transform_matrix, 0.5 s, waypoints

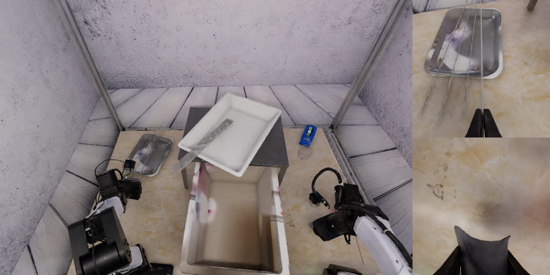R 182 -311 60, 20 6 -98, 42 -91 3, 48. L 315 405 80, 78 -6 -62, -10 -99 -3, 2. Camera -150 43 883, 67 9 -74, 9 -100 -4
right matrix: 0.885 0.419 0.202 0.182 0.415 -0.907 0.065 -0.311 0.211 0.026 -0.977 0.060; gripper: 0.048
left matrix: 0.619 -0.102 0.779 0.315 -0.084 -0.994 -0.064 0.405 0.781 -0.026 -0.624 0.080; gripper: 0.002

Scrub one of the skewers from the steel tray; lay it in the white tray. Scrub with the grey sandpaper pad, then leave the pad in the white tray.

right matrix: 0.770 0.538 0.343 0.178 0.577 -0.817 -0.013 -0.307 0.273 0.208 -0.939 0.158; gripper: 0.039
left matrix: 0.654 -0.022 0.756 0.287 -0.008 -1.000 -0.023 0.379 0.756 0.009 -0.654 0.205; gripper: 0.000
